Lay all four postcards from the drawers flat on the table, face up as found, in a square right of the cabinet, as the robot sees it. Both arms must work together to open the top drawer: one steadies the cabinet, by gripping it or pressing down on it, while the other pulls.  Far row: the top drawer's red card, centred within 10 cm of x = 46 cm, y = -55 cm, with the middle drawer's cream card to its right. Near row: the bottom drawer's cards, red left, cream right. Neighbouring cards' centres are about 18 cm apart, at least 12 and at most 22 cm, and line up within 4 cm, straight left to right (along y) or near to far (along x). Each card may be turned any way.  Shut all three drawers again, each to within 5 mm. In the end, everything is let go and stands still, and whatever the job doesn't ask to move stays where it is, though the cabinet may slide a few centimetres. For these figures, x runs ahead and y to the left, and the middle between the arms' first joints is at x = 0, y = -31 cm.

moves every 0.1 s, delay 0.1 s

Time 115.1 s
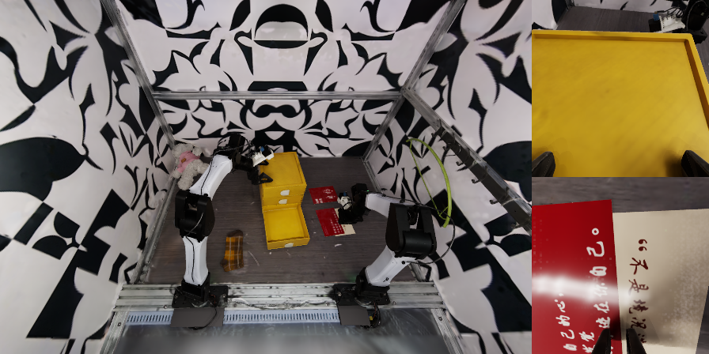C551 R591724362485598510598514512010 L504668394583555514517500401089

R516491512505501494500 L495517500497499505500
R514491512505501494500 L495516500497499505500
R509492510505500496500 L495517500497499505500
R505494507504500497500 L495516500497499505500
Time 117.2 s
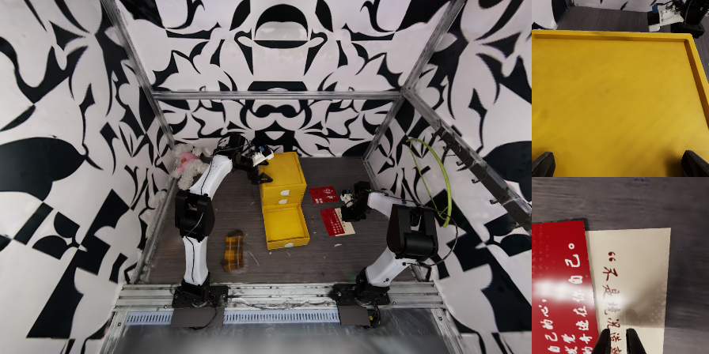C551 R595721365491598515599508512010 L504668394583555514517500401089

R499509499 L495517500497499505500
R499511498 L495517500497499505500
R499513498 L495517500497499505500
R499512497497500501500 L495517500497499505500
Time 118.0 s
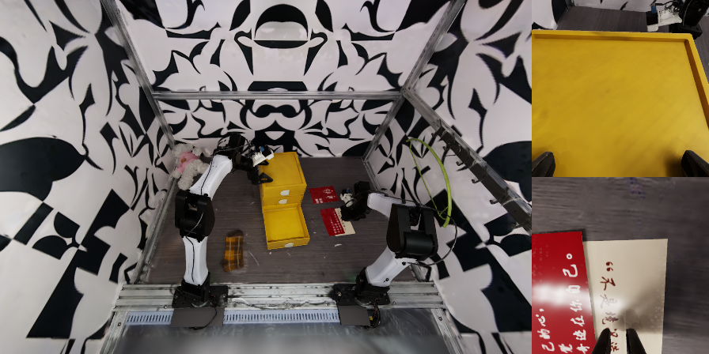C551 R595722366491598517599507512010 L504668394583555514517500401089

R499510495496500501500 L495517500497499505500
R499508496497500501500 L495517500497499505500
R499504497 L495517500497499505500
R499503498 L495516500497499505500
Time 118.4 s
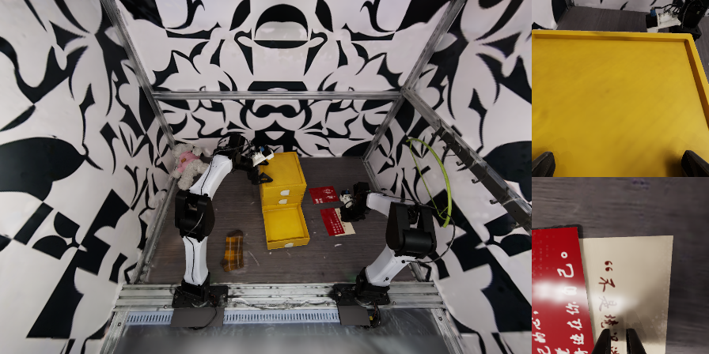C551 R595724366491598515599508512010 L504668394583555514517500401089

R499503498 L495517500497499505500
R499503498 L495517500497499505500
R499503498 L495517500497499505500
R499503498 L495516500497499505500
R499503498 L495517500497499505500
R499503498 L495517500497499505500
R499503498 L495517500497499505500
R499503498 L495516500497499505500
R499503498 L495517500497499505500
R500503498499500498500 L495517500497499505500
R501503498500500496500 L495517500497499505500
R502503497500500495509 L495517500497499505500
R505503497500500495509 L495517500497499505500
R507503498500500495512 L495517500497499505500
R511503498500501494508 L495517500497499505500
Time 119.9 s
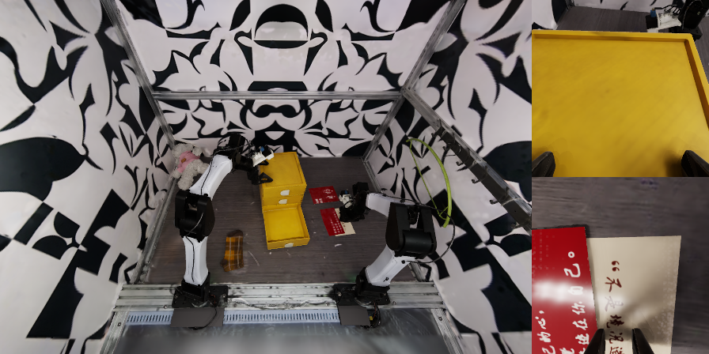C551 R594724365490598515599509512019 L504668394583555514517500401089

R513503498500501493512 L495516500497499505500
R515503499500501492508 L495517500497499505500
R518504499500501491512 L495516500497499505500
R520504499500501491508 L495516500497499505500
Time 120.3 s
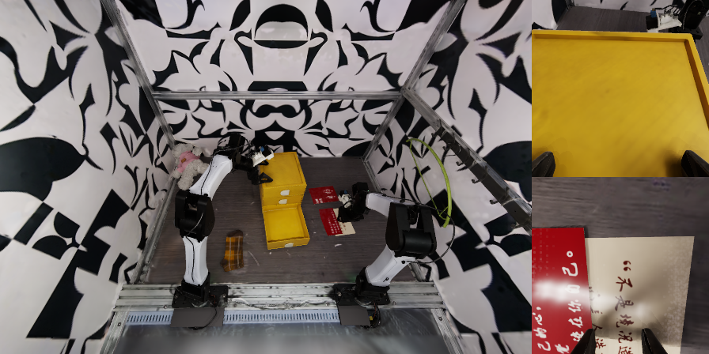C551 R593723365488598515599510513033 L504668394583555514517500401089

R523504499499501490512 L495516500497499505500
R524504498499502490508 L495517500497499505500
R526504498499502489512 L495517500497499505500
R527505498499502489508 L495516500497499505500
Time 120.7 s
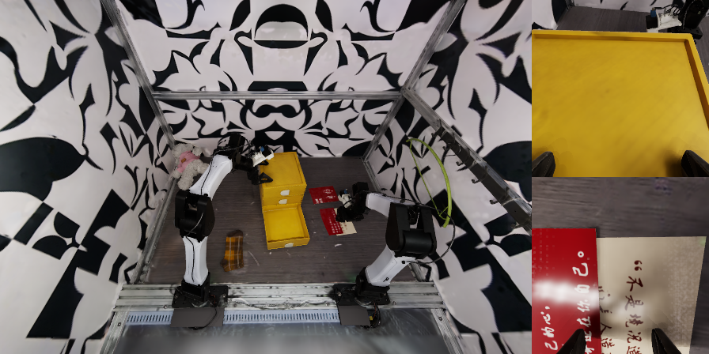C551 R593723366487598516598511514047 L504668394583555514517500401089

R528505497499502490512 L495517500497499505500
R528505497498502490508 L495517500497499505500
R527505496498502490512 L495517500497499505500
R525505495497502490508 L495517500497499505500
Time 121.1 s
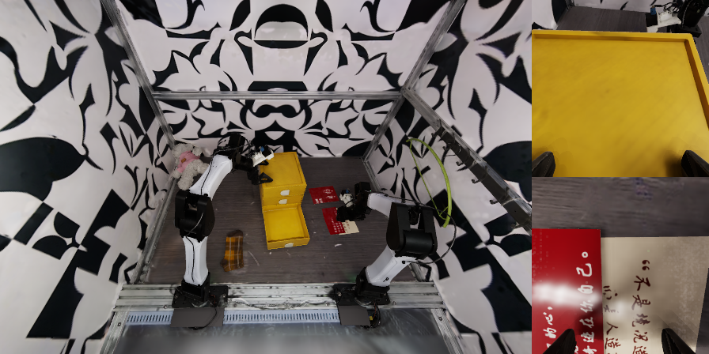C551 R595723367488598517599509514061 L504668394583555514517500401089

R525505495497502491512 L495517500497499505500
R526505495497502491508 L495517500497499505500
R525506494497502491512 L495517500497499505500
R523506494497502492508 L495517500497499505500
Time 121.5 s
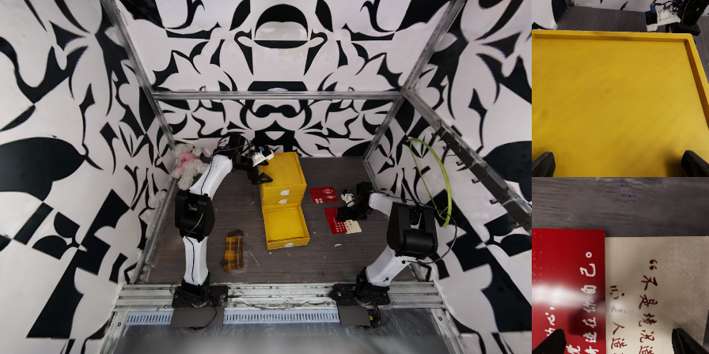C551 R598723367490598518599508514075 L504668394583555514517500401089

R521506493496502492510 L495517500497499505500
R520506493496502492506 L495517500497499505500
R519506493496502492505 L495517500497499505500
R518505493496503493500 L495517500497499505500
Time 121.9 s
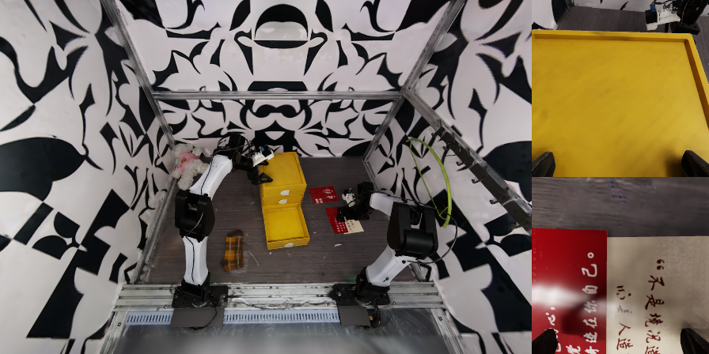C551 R599723367490598518599507514086 L504668394583555514517500401089

R518506493496503493500 L495517500497499505500
R518506493496503493500 L495517500497499505500
R518506493496503493500 L495517500497499505500
R516505493496502493500 L495517500497499505500
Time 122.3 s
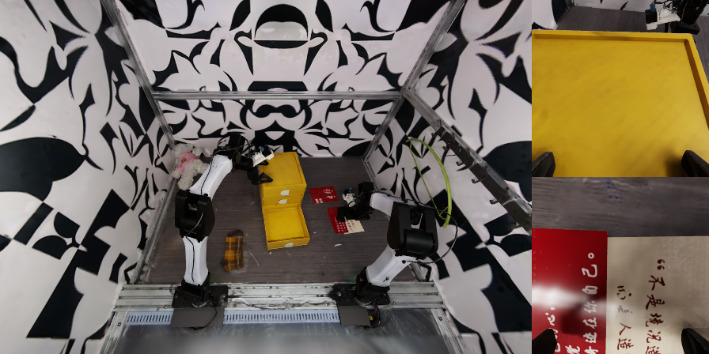C551 R599723367491598519599507514087 L504668394583555514517500401089

R514505493496502493500 L495516499497499505500
R514505493497502494500 L495517500497499505500
R513505493497502494500 L495517500497499505500
R513505493497502494500 L495517500497499505500
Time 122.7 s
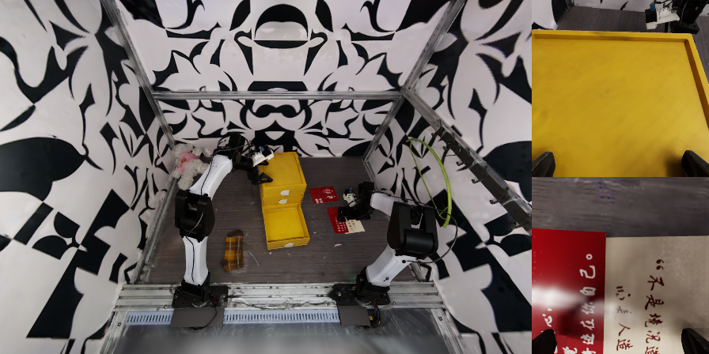C551 R600723367492598519599506514087 L504668394583555514517500401089

R512505493496502494500 L495516500497499505500
R511504493496502495500 L495517500497499505500
R510504493496502495500 L495517500497499505500
R511504493497502495500 L495517500497499505500
R511504493497502495500 L495516500497499505500
R510504493496502495500 L495516500497499505500
R510504493496502495500 L495516500497499505500
R510504493497502495500 L495517500497499505500
R510504493497502495500 L495516500497499505500
R510504493497502495500 L495517500497499505500
R510504493496501495500 L495517500497499505500
R508503494496501495500 L495517500497499505500
R505501496497502495500 L495516500497499505500
R504499497497502495500 L495517500497499505500
R503497498497501496500 L495517500497499505500
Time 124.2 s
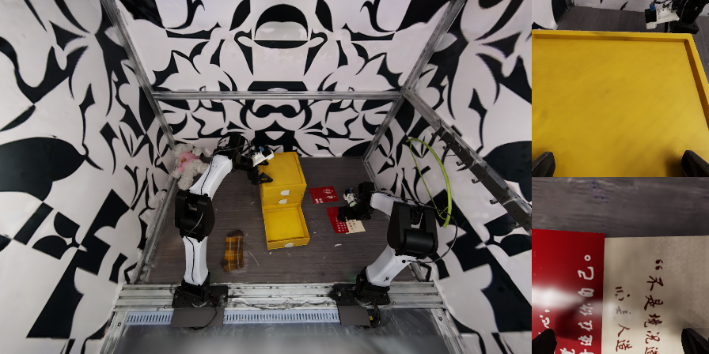C551 R601723368493598519599504514087 L504668394583555514517500401089

R503493498497502496500 L495517500497499505500
R503489498497502497500 L495517500497499505500
R502489498498502497500 L495517500497499505500
R502489499 L495517500497499505500
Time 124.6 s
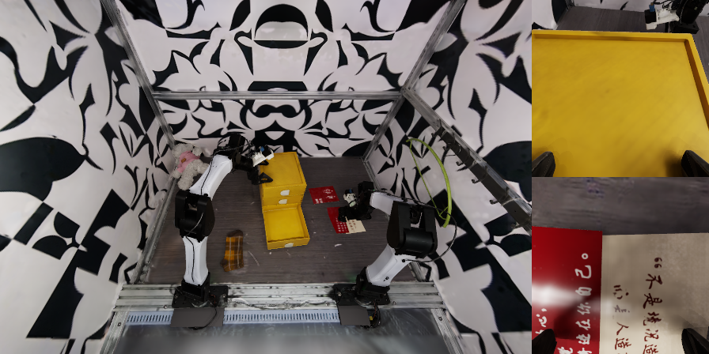C551 R602723367495599516599503513088 L504668394583555514517500401089

R496489503501502501477 L495517500497499505500
R490489505501503505477 L495517500497499505500
R484488505501504508464 L495516500497499505500
R481488507502505511476 L495517500497499505500
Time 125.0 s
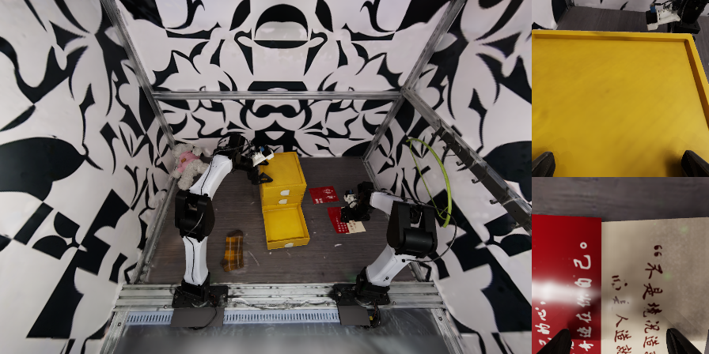C551 R601723365495599513599504511060 L504668394583555514517500401089

R484488507502504509487 L495517500497499505500
R488488507503502507500 L495516500497499505500
R491491507503501504500 L495517500497499505500
R492494507503500503500 L495517500497499505500
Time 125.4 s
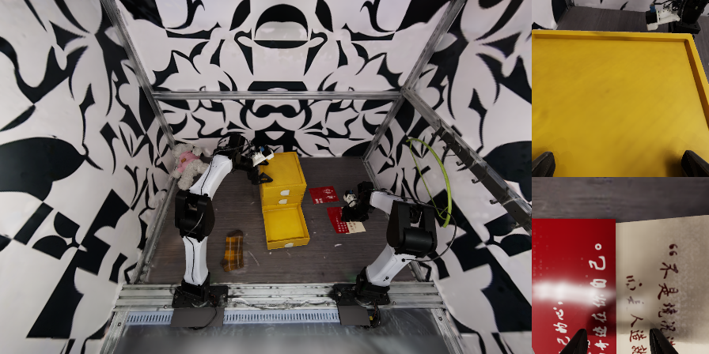C551 R599723365490599513599510507042 L504668394583555514517500401089

R493497507503500503500 L495517500497499505500
R493499507503500502500 L495517500497499505500
R493499506502500502500 L495517500497499505500
R493499505502500502500 L495517500497499505500
R493499505502500502500 L495517500497499505500
R493499505502500502500 L495517500497499505500
R493499505502500502500 L495516500497499505500
R493499505502500502500 L495517500497499505500
R493499505502500502500 L495517500497499505500
R493499505502499502500 L495517500497499505500
R493499505502499502500 L495517500497499505500
R493499505502499502500 L495516500497499505500
R493499505502499502500 L495517500497499505500
R493499505502499502500 L495517500497499505500
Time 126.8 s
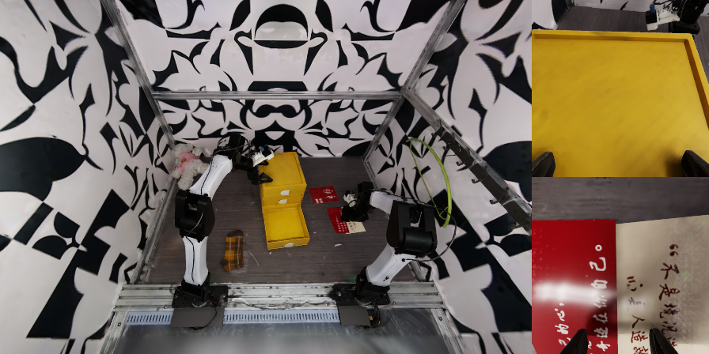C551 R599723365489599513599510506042 L504668394583555514517500401089

R493499505502499502500 L495517500497499505500
R494498505502499502500 L495516500497499505500
R494497504502499502500 L495517500497499505500
R492497505502499502500 L495517500497499505500
R490498505502499502500 L495517500497499505500
R489498505502499502500 L495516500497499505500
R487499505502499502500 L495516500497499505500
R487499505502499503500 L495517500497499505500
R488499504502498503500 L495517500497499505500
R489499504502498503500 L495516500497499505500
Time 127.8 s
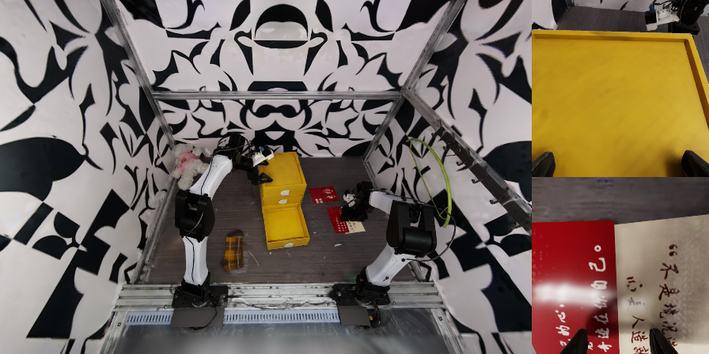C551 R598723366490599513599509505042 L504668394583555514517500401089

R489499503502498503500 L495517500497499505500
R489499503502498503500 L495517500497499505500
R489499503502498503500 L495516500497499505500
R490499503502498503500 L495517500497499505500
R491499502501499503500 L495516500497499505500
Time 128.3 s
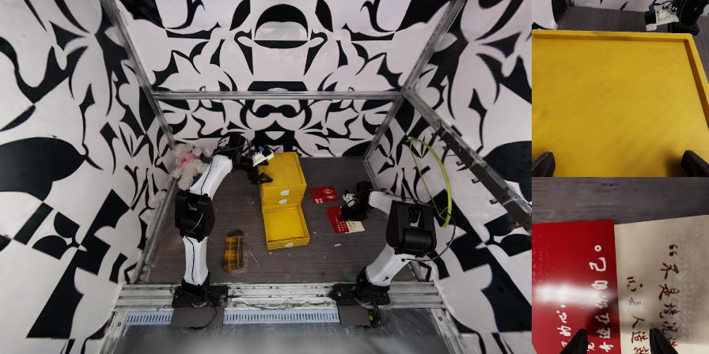C551 R598723366490599514599509505042 L504668394583555514517500401089

R492499502501499503500 L495516500497499505500
R492499501501499503500 L495517500497499505500
R493499501501499503500 L495517500497499505500
R494499500 L495517500497499505500
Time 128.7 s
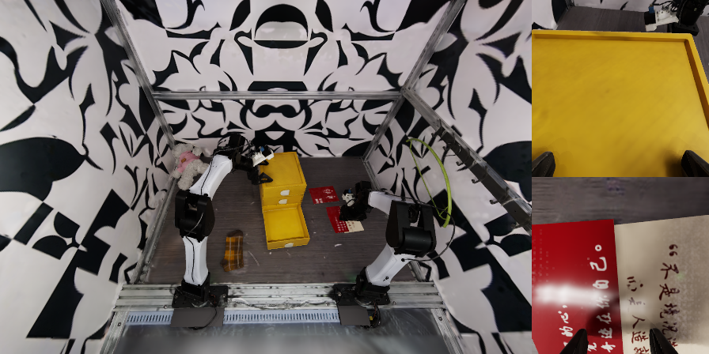C551 R597723367489598514599510506042 L504668394583555514517500401089

R495499500 L495517500497499505500
R496499499 L495517500497499505500
R496499499 L495517500497499505500
R497499499 L495516500497499505500
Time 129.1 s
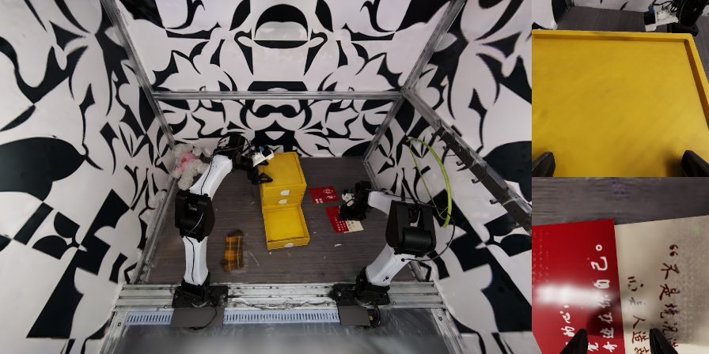C551 R596723367489598515599511506042 L504668394583555514517500401089

R497499499 L495517500497499505500
R497499499 L495516500497499505500
R497499499 L495516500497499505500
R497499499 L495517500497499505500
R497499498 L495517500497499505500
R498499498 L495516500497499505500
R498499498 L495517500497499505500
R498499498 L495516500497499505500
R498499498 L495516500497499505500
R499499498 L495516500497499505500
R499499498 L495517500497499505500
R499498498 L495516500497499505500
R499498498 L495517500497499505500
R499498498 L495517500497499505500
R499498498 L495517500497499505500
R500498499 L495517500497499505500
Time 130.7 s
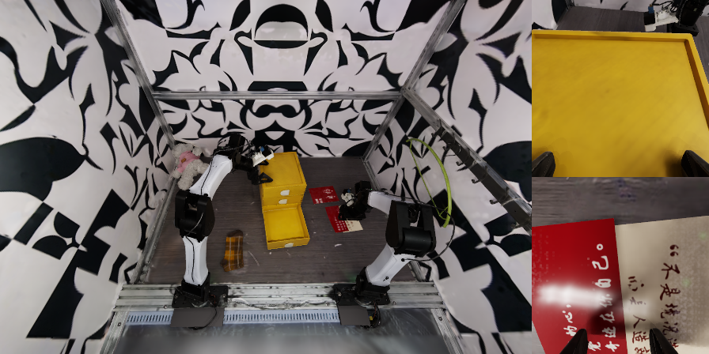C551 R596723367487598515599512506042 L504668394583555514517500401089

R501498499 L495517500497499505500
R501498499 L495517500497499505500
R502498499 L495517500497499505500
R502498499 L495516500497499505500
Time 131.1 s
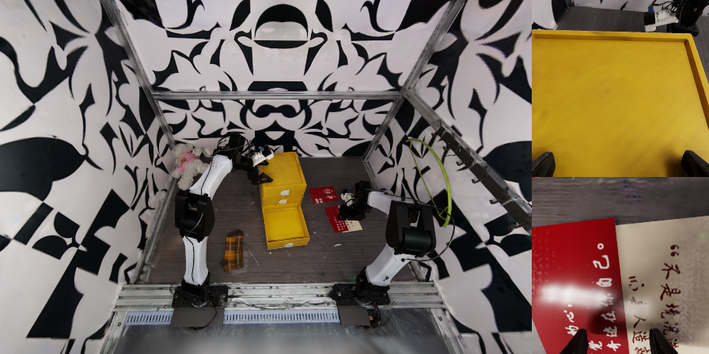C551 R595723367486598515599513507042 L504668394583555514517500401089

R503499499 L495517500497499505500
R503499499 L495516500497499505500
R503499500 L495517500497499505500
R503499500 L495516500497499505500
R503499500 L495517500497499505500
R503496500 L495517500497499505500
R503494500 L495517500497499505500
R503494501 L495517500497499505500
R504494504 L495517500497499505500
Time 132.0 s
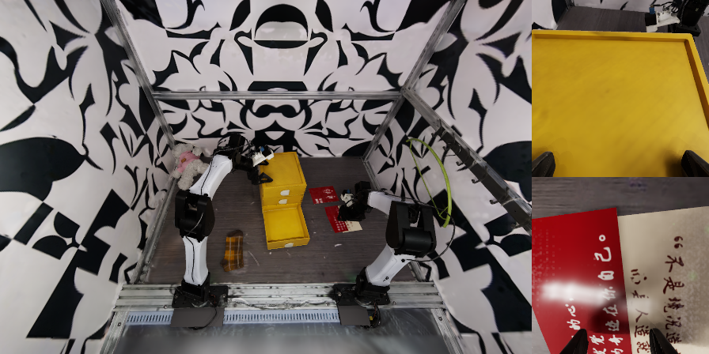C551 R595723366486598514599514507042 L504668394583555514517500401089

R500494511503500498500 L495517500497499505500
R497495516503500498500 L495517500497499505500
R496496517504500498500 L495517500497499505500
R497497517504501498500 L495516500497499505500
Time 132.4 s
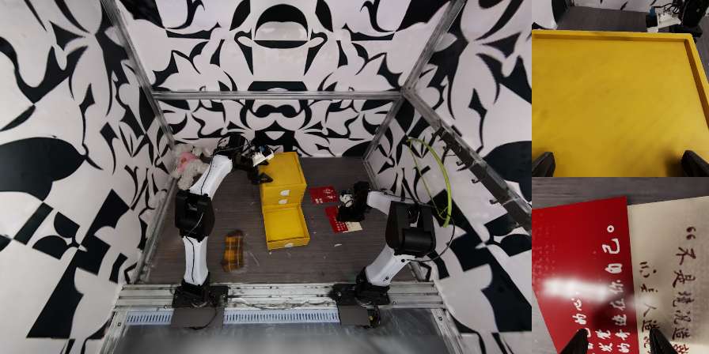C551 R593723364485598511599514507042 L504668394583555514517500401089

R501500515504502498500 L495516500497499505500
R502502515504502498500 L495516500497499505500
R504502514504501497500 L495516500497499505500
R504502513503501497500 L495516500497499505500
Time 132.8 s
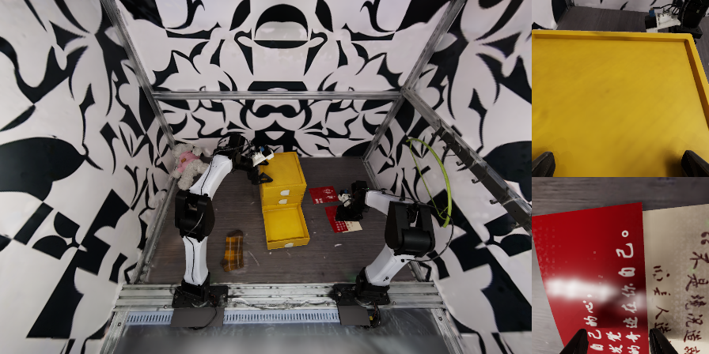C551 R591722365485598511599514507042 L504668394583555514517500401089

R505502513503501497500 L495517500497499505500
R505502513503501498500 L495516500497499505500
R506501513504501498500 L495517500497499505500
R506501513504501498500 L495517500497499505500
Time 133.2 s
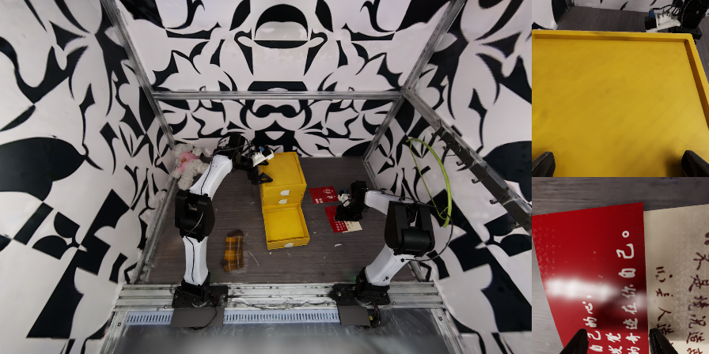C551 R591723365485598511599514507042 L504668394583555514517500401089

R505500512504501498500 L495517500497499505500
R505500511503501498500 L495517500497499505500
R504500509503500498500 L495517500497499505500
R503500505 L495517500497499505500
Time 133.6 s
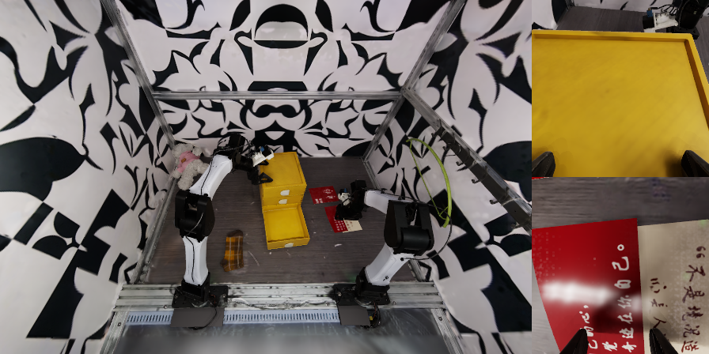C551 R592723367486598513599513507042 L504668394583555514517500401089

R501500502 L495517500497499505500
R500499499 L495516500497499505500
R499500497 L495517500497499505500
R499500497 L495516500497499505500
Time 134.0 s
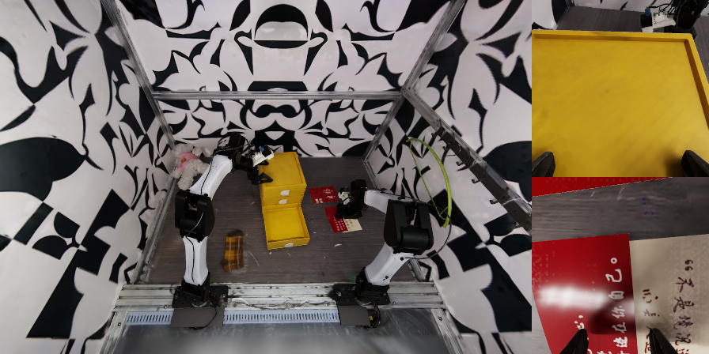C551 R592723369488598515599511507042 L504668394583555514517500401089

R499500497 L495517500497499505500
R499500497 L495517500497499505500
R500500497 L495517500497499505500
R500500497 L495516500497499505500
R499500497 L495516500497499505500
R499499498 L495517500497499505500
R496499498 L495516500497499505500
R494499498 L495517500497499505500
R491499498 L495517500497499505500
R489499498 L495517500497499505500
R488499498 L495517500497499505500
R488499498 L495516500497499505500
R487499498 L495516500497499505500
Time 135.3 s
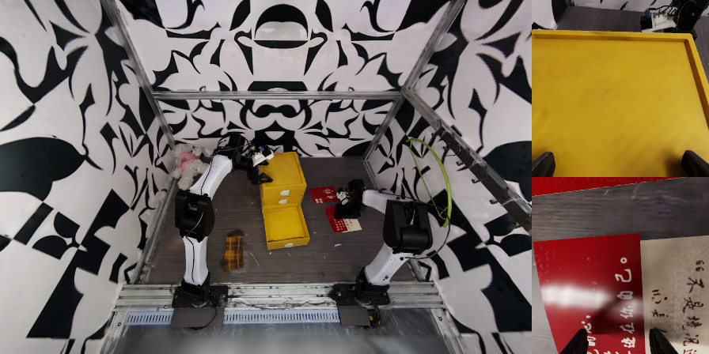C551 R590723369488598515599511508042 L504668394583555514517500401089

R487499497 L495517500497499505500
R490499497 L495517500497499505500
R493499497 L495516500497499505500
R495499497 L495517500497499505500
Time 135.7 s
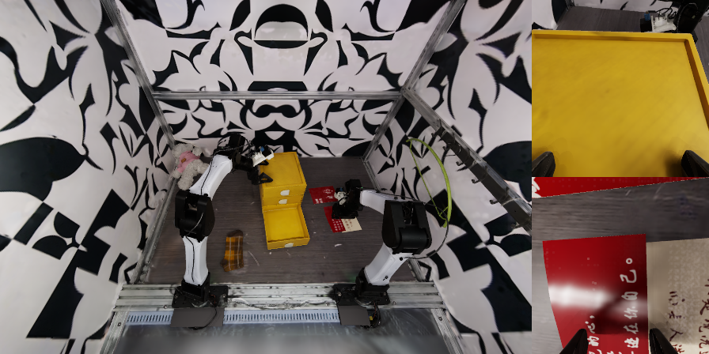C551 R588723369488598515599511508042 L504668394583555514517500401089

R496499497 L495517500497499505500
R496499496 L495517500497499505500
R497499497 L495517500497499505500
R498499498 L495517500497499505500
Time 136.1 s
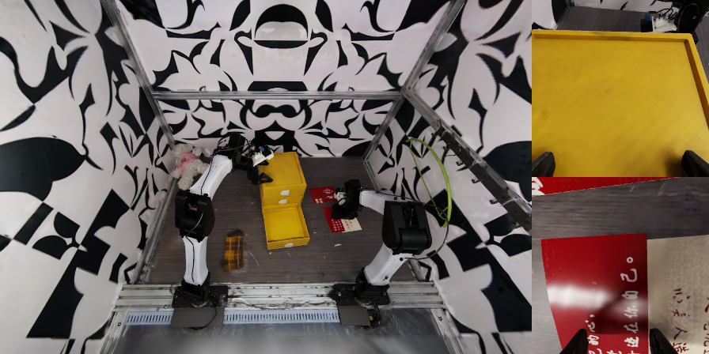C551 R587723368488598514599511507042 L504668394583555514517500401089

L495517500497499505500
L495517500497499505500
L495517500497499505500
L495516500497499505500
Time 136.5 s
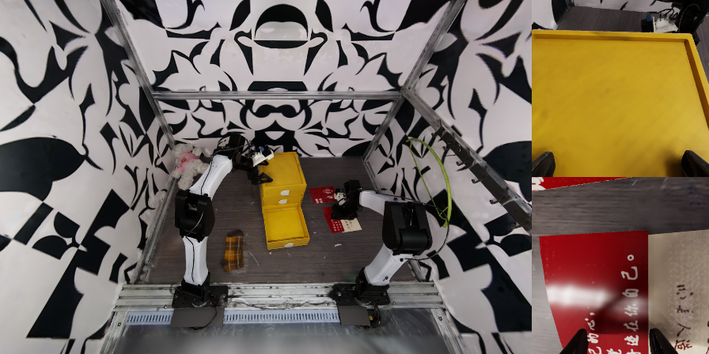C551 R587723368488598514599511507042 L504668394583555514517500401089

L495516500497499505500
L495517500497499505500
R497499501 L495517500497499505500
R494499500 L495517500497499505500
R492499500 L495517500497499505500
R492500500 L495517500497499505500
R492500500 L495517500497499505500
R493500500 L495517500497499505500
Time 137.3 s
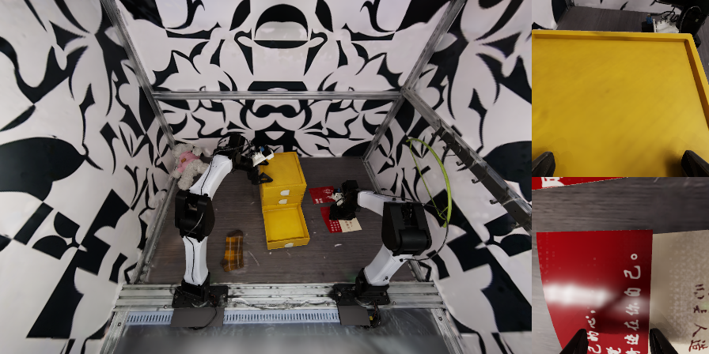C551 R584723367487598514599512508042 L504668394583555514517500401089

R492499501 L495517500497499505500
R493500502 L495517500497499505500
R496500503 L495516500497499505500
R500499503 L495517500497499505500
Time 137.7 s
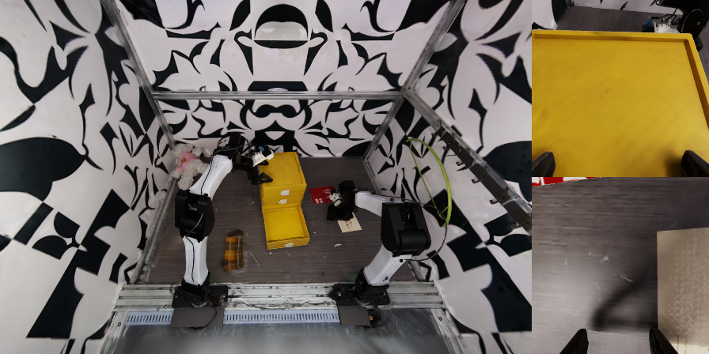C551 R581723366487598513599512508042 L504668394583555514517500401089

R502499504 L495517500497499505500
R502499503 L495517500497499505500
R502500503 L495517500497499505500
R502500503 L495516500497499505500
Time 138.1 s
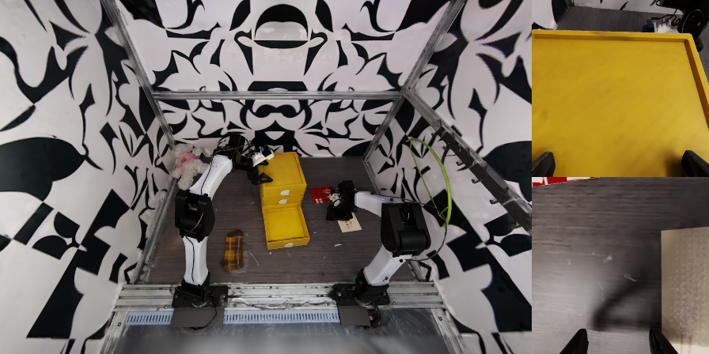C551 R581723366487598513599513507042 L504668394583555514517500401089

R502500504 L495517500497499505500
R502500503 L495516500497499505500
R502500503 L495516500497499505500
R501500502 L495517500497499505500
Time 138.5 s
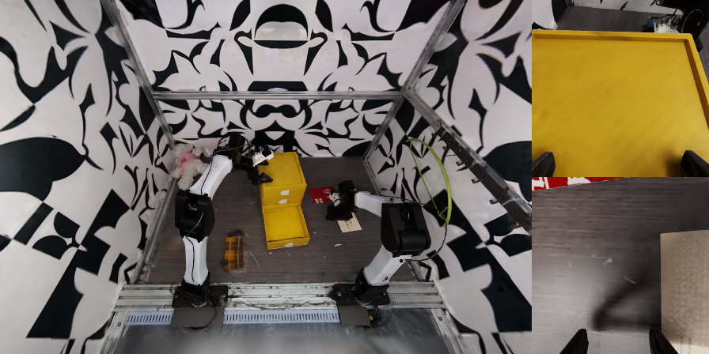C551 R581723367487598514599513507042 L504668394583555514517500401089

L495517500497499505500
L495517500497499505500
L495516500497499505500
R500498500 L495517500497499505500
R500495500 L495517500497499505500
R492496499500501495500 L495517500497499505500
R483498498500501490500 L495517500497499505500
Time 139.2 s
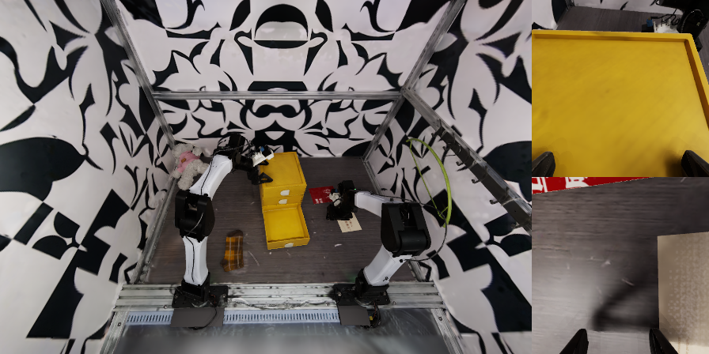C551 R581723367488598515599511507042 L504668394583555514517500401089

R483498498500501489500 L495516500497499505500
R489499499501502491500 L495517500497499505500
R501501502501504494500 L495517500497499505500
R505503503501504496500 L495517500497499505500
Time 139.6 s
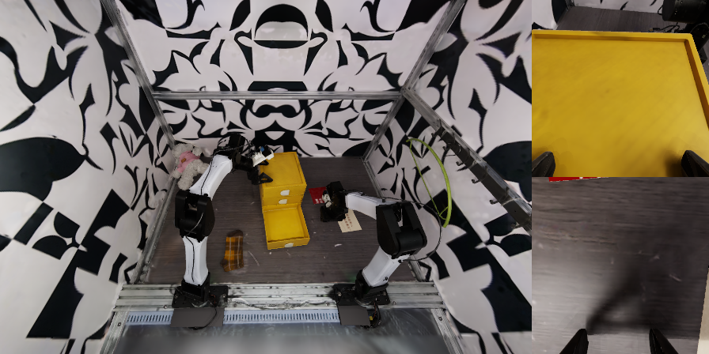C551 R574723365495599514599504510042 L504668394583555514517500401089

R505505503500503497500 L495516500497499505500
R504507502 L495516500497499505500
R503508501 L495517500497499505500
R503508500 L495517500497499505500
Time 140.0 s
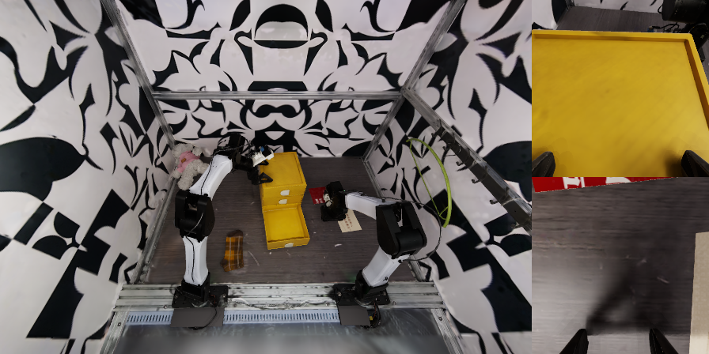C551 R575723366498599516600501507042 L504668394583555514517500401089

R503508498 L495517500497499505500
R502508498 L495517500497499505500
R502508497 L495516500497499505500
R503508497 L495517500497499505500
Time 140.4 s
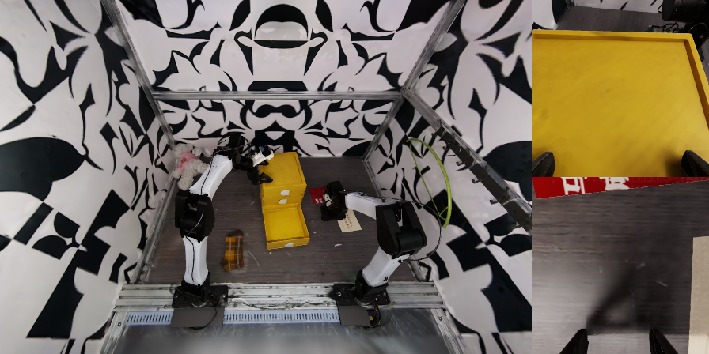C551 R575723367498599517600500507042 L504668394583555514517500401089

R502507497 L495517500497499505500
R502505498 L495516500497499505500
R502505498 L495517500497499505500
R502504498 L495517500497499505500
R501504498 L495517500497499505500
R501504498 L495517500497499505500
R501504498 L495517500497499505500
R502504498 L495517500497499505500
R501504498 L495517500497499505500
R501504498 L495516500497499505500
R501504498 L495517500497499505500
R503504496 L495517500497499505500
R505503494 L495517500497499505500
R507504492 L495517500497499505500
R507503489 L495517500497499505500
R508503487 L495516500497499505500
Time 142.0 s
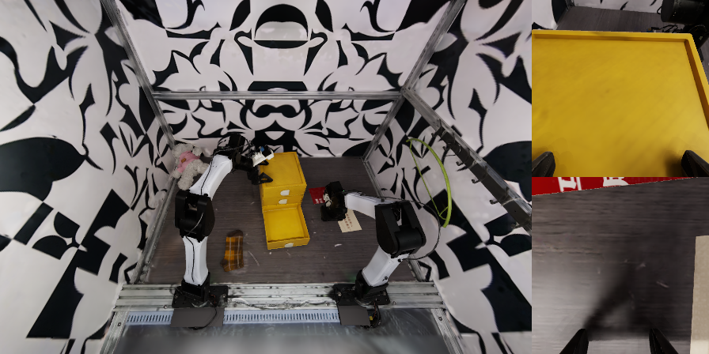C551 R575724367499599517600500506042 L504668394583555514517500401089

R510504485 L495517500497499505500
R512503484 L495516500497499505500
R513503482497499499500 L495516500497499505500
R514504480496500499500 L495517500497499505500
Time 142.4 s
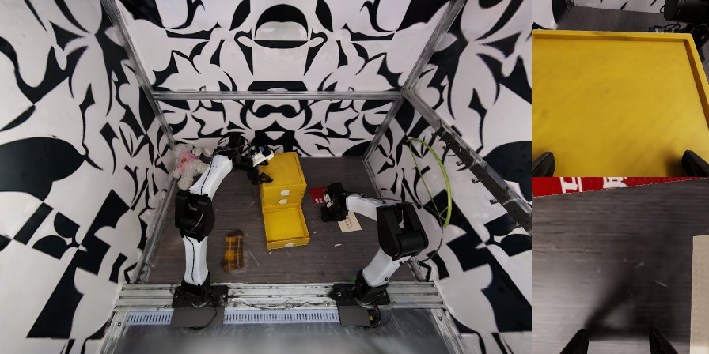C551 R576724367498598520600501507042 L504668394583555514517500401089

R514504478495500498500 L495517500497499505500
R512504479494500498500 L495517500497499505500
R510504480493499498500 L495517500497499505500
R509501481493499498500 L495517500497499505500
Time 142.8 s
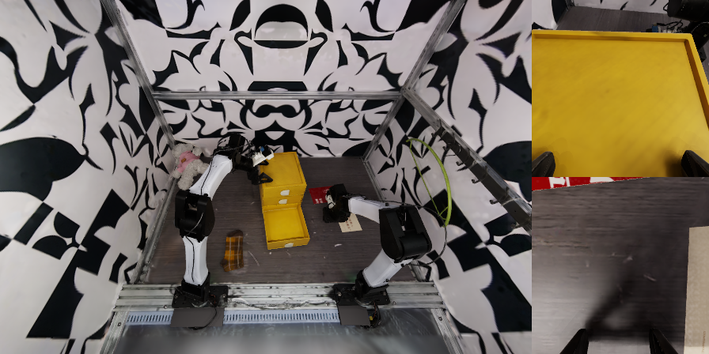C551 R577724366497598522600501506042 L504668394583555514517500401089

R508498481493499498500 L495517500497499505500
R509495482493500498500 L495517500497499505500
R509492483493500498500 L495517500497499505500
R512487485494500499500 L495517500497499505500
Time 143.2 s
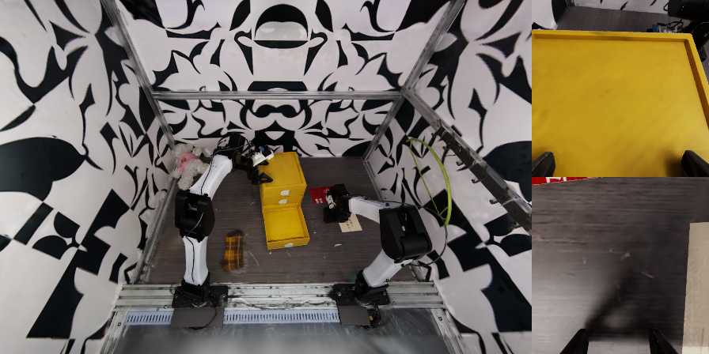C551 R578724365498598521600501506042 L504668394583555514517500401089

R514482490495499499500 L495517500497499505500
R524482496 L495517500497499505500
R530481504 L495517500497499505500
R537483511503497501493 L495517500497499505500
